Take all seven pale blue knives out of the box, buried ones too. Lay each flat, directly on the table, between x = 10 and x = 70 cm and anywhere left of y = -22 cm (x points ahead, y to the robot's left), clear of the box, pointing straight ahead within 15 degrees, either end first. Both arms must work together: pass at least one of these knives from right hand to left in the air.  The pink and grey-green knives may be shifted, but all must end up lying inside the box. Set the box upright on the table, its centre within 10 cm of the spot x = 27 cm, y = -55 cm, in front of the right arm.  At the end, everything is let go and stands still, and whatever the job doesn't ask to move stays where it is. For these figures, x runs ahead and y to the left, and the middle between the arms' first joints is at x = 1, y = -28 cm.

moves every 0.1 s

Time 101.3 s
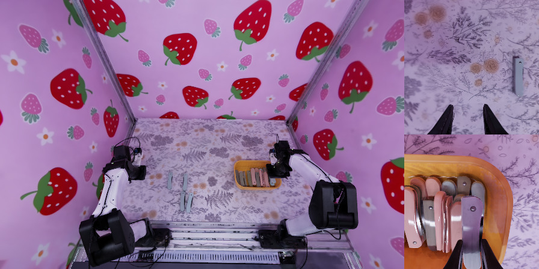C551 R597707350509598515600491499020 L424696345503592540600498497034

R500485500
R499484503504500500490
R499484505505500500490
R499485506505500500490
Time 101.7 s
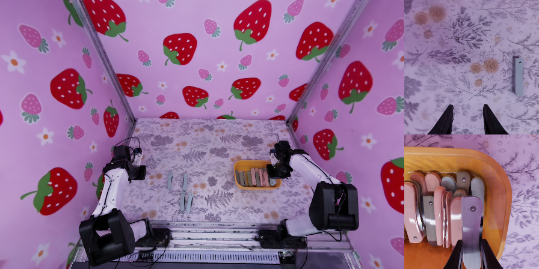C551 R597705349509598516600491498020 L424696345503592540600498497034

R499489506504500500490
R500495503
hold
hold
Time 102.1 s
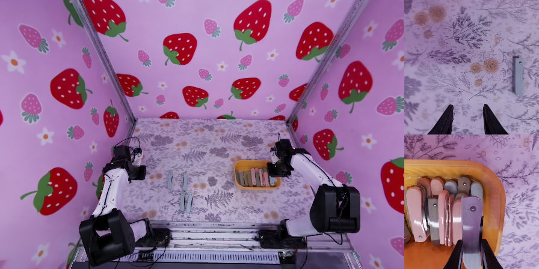C551 R596703350509598518600491498020 L424696345503592540600498497034

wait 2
R486500495
R472499490
R468499488
R466501484
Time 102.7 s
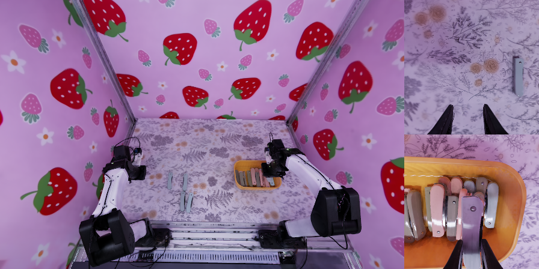C551 R587701350508598521600492502020 L424696345503592540600498497034

R468504481498504500490
R463506478497504499490
R476506482497505499490
R477505482498506499490
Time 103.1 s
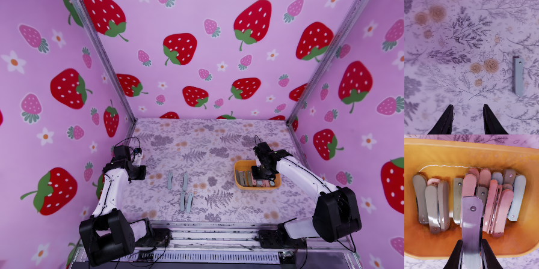C551 R575701346507598520600492503020 L424696345503592540600498497034

R475504483498506499490
R467504481498504499490
R475504485498504499490
R476503488498505498490
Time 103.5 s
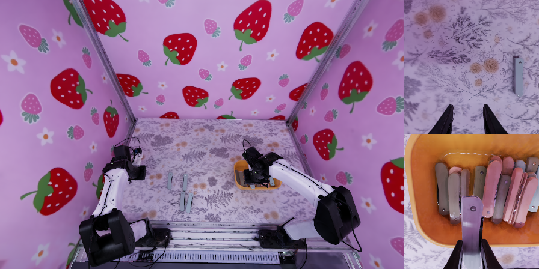C551 R565701340507598520600492502020 L424696345503592540600498497034

R473502489499505498490
R464502487499504498490
R474503490499504498490
R476504491498505498490
